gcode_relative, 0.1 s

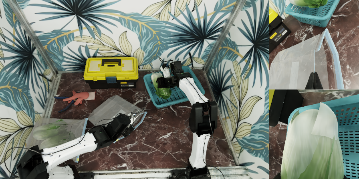R 518 -185 137, 43 41 -80, 24 -91 -34, 61. L 260 10 178, 65 -43 -63, -70 -66 -27, 1. Camera -97 2 996, 56 -2 -83, -3 -100 1

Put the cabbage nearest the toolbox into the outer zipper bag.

T1 G91 G1 X-11.0 Y0.4 Z7.5 A0.0 B0.0 C0.0 S55.2
T2 G91 G1 X0.0 Y0.0 Z0.0 A0.0 B0.0 C0.0 S0.0
